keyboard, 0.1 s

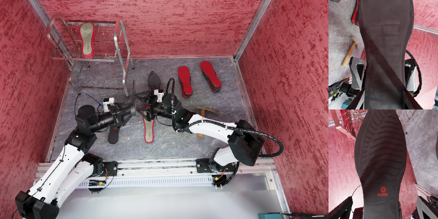R -114 703 394, -91 15 37, 5 96 -28, 95. L -142 689 354, 84 15 52, -1 -96 28, 49. Camera 955, 1 89 46, 100 -1 0

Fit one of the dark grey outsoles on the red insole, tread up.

R> a1 f1 L> x15
